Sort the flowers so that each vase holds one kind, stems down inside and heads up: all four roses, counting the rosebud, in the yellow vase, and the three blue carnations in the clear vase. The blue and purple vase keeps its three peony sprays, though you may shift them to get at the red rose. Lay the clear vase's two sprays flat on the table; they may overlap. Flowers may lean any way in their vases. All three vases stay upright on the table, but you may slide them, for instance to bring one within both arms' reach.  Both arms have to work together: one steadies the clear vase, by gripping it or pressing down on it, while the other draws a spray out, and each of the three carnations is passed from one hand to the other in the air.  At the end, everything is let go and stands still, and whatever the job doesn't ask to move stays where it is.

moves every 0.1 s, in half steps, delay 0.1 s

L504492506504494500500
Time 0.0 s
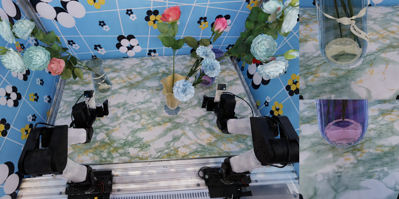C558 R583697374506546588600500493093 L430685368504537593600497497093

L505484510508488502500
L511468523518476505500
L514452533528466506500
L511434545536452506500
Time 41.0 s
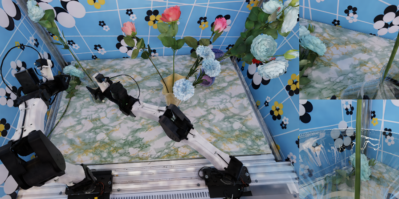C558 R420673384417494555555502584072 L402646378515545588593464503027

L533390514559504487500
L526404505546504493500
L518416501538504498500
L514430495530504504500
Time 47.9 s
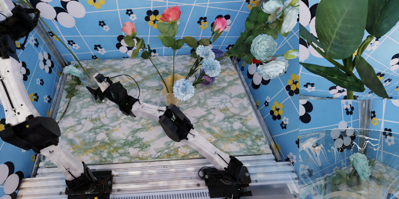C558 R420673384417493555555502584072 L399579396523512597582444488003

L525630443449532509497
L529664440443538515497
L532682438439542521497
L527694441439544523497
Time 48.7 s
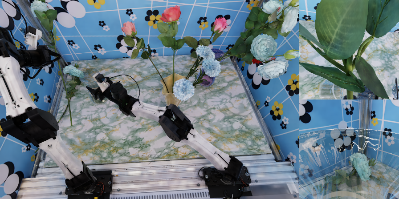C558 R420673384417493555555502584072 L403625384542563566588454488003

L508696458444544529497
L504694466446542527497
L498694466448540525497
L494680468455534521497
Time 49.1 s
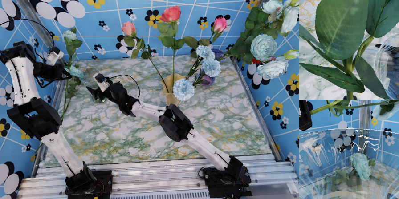C558 R420673384417493555555502584072 L404655381542583538591462481003

L492668471463530516497
L491638479475522513497
L493616486484514507497
L499586490492508504497
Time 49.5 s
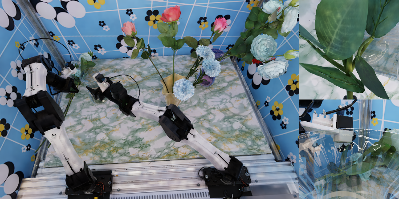C558 R420673384417493555555502584072 L403680378538591517591466475003

L502568494496506502497
L506554494
L508544494
L510532493494502496497
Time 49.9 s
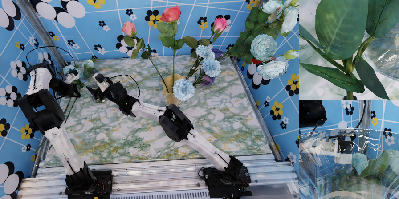C558 R420673384417493555555502584072 L402690378536592515591469473003

L513522491494500496497
L513518487492500496497
L515516485490500493497
L515514483490500493497
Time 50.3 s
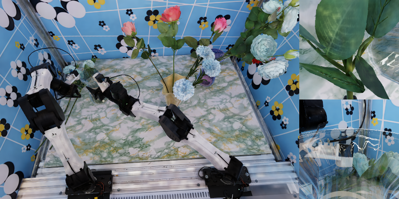C558 R420673384417493555555502584072 L402692379535592516591470473003

L515514483490500493497
L515512483490500493497
L513510485492500496497
L509506488494500496497
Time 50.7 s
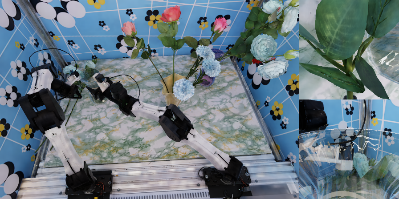C558 R420673384417493555555502584072 L403693378536592514591468473003

L504502492
L502498496
hold
hold
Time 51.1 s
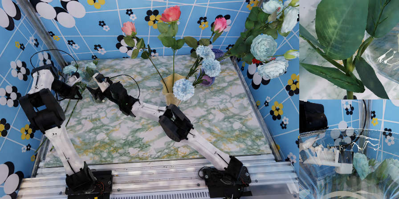C558 R420673384417493555555502584072 L403694377537592513591467473003

hold
hold
hold
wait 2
R500498500500500500521 L500498502502500500540
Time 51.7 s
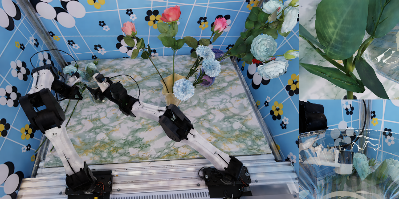C558 R420673384417493555555502584072 L404693377538592512590466473003

R500500500500500500521 L500498502502500500540
R500496500502500500515 L498498502500500500536
R502484500 L498498502500500500511
R502480500506500504500 L498498502500500500506
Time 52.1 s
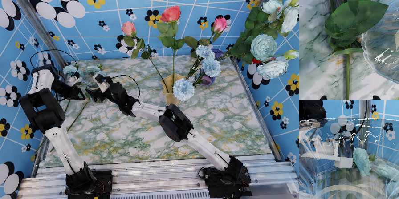C558 R420676384416497555555502584092 L404694377538592512590466474048

R500480500506500504500 L500498504
R500478500506500506500 L498496506
R500478498506500506500 L498496506
R506482494506500504500 L498496504
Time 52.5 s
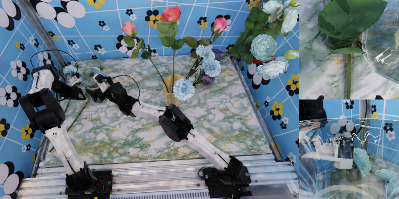C558 R420675384416496555555502584092 L404694377538592512590466474051

R512486493
R525492485 L492482496
R533470478 L482462493
R546438471508500508500 L471430490502500502500
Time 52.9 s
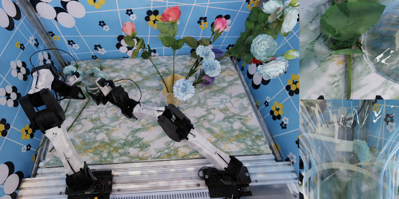C558 R423684382416501555555502584092 L403692377538592512590466473051

R552412465511500515500 L459410482
R567410452513502519500 L464380466514496501500
R579422442515502519500 L479360453526494501500
R597438421521510519500 L509340442540494498500
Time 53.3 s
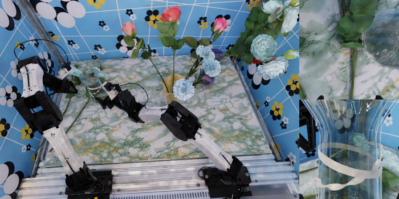C558 R432684376416502555555502583092 L397678377536591518591469474051

R605448408529518522500 L533306450560494499500
R616438396535520516500 L554294463576496498500
R618420393537520512500 L566304474584496497500
R630394405540518508500 L571320482587494493500
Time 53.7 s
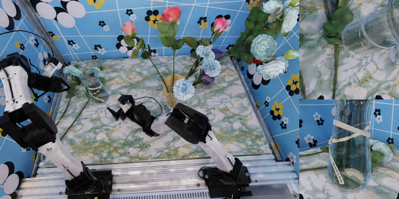C558 R451687361419499559559496581092 L402652367537583541592474471051

R637374420540518506500 L573330488589492491500
R640376430538514502500 L575326492591492491500
R640390430534512498500 L579318492593492491500
R638402432530506496500 L583314493595494491500
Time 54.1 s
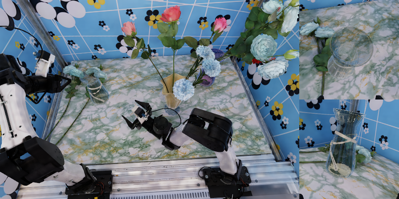C558 R473675347422492563563482576092 L414629360537560571593481467051

R638412434528502496500 L585314491593496491500
R638414442528498500500 L577322490589494491500
R637418448526494501500 L567324490587492491500
R630424461524490501500 L553346491577490490500
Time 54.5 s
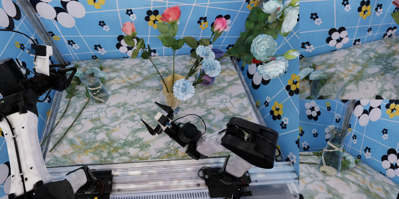C558 R497660337423484562564472572092 L429607356539527588592489462051

R622434465520486501500 L537360490569486492500
R608448474516480497500 L516388493554484495500
R597464479510476493500 L504410492544484497500
R577482484503472490500 L494434492534484498500
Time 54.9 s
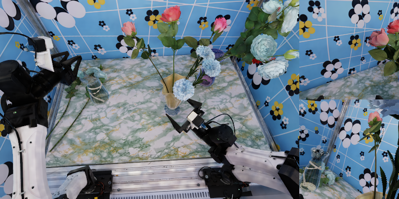C558 R522641335427465558568465565092 L438592354541503591591495460051

R559494483494468492500 L490452491526486499500
R537504482488466493500 L491460489522488501500
R527504482486470495500 L491464487520490501500
R513498479490474499500 L493466488518492501500
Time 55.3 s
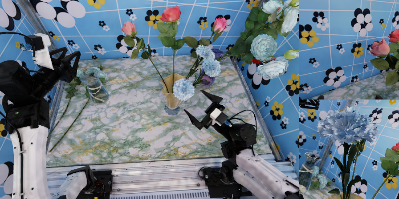C558 R536635335424463553565461565092 L437589355538497592592496462051

R505492478494478500500 L493468488518492501500
R499492482496484502500 L495468488516494503500
R497492488498488502500 L496474492512496503500
R498494494496494502500 L498486496508498502500
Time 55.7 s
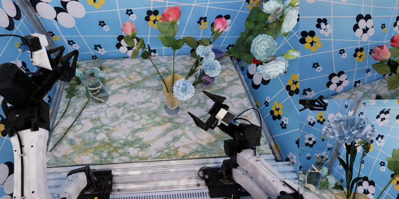C558 R537634333419464547559461571092 L437586353536492593593498464051

R498498498496496502500 L498496502
R500498502494498502500
R500500504494498502500 L500504502
L500506502
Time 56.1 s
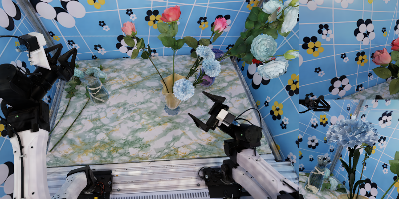C558 R537634332418463545557461572092 L437584353535489593594500465051

L500506502
L500506502
L500504502
L500504502
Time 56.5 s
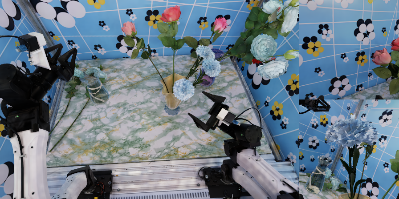C558 R537634332418464545557463573092 L437584353535489593594500465051

L500504502
L500504502
L500504500
R500498500500500500460 L500504500
